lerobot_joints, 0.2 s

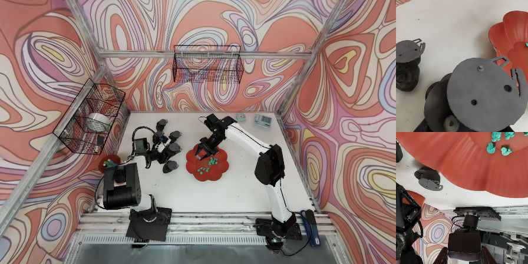R joints 42 129 119 -73 -42 80, 267 92 159, -38 57 -73, -62 -74 -25, 30. L joints 16 81 30 0 46 39, 324 271 88, 63 -57 -54, -66 -75 3, 56. Camera -143 55 895, 61 7 -79, 10 -99 0
{"right_j1.pos": 42.4, "right_j2.pos": 128.7, "right_j3.pos": 119.5, "right_j4.pos": -73.0, "right_j5.pos": -42.3, "right_j6.pos": 79.9, "right_grip.pos": 32, "left_j1.pos": 16.2, "left_j2.pos": 80.6, "left_j3.pos": 30.3, "left_j4.pos": 0.1, "left_j5.pos": 46.1, "left_j6.pos": 39.5, "left_grip.pos": 59}

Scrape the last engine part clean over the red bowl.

{"right_j1.pos": 50.1, "right_j2.pos": 136.8, "right_j3.pos": 131.6, "right_j4.pos": -79.8, "right_j5.pos": -25.9, "right_j6.pos": 67.5, "right_grip.pos": 0, "left_j1.pos": 25.5, "left_j2.pos": 82.5, "left_j3.pos": 25.6, "left_j4.pos": 18.0, "left_j5.pos": 39.7, "left_j6.pos": 30.3, "left_grip.pos": 16}
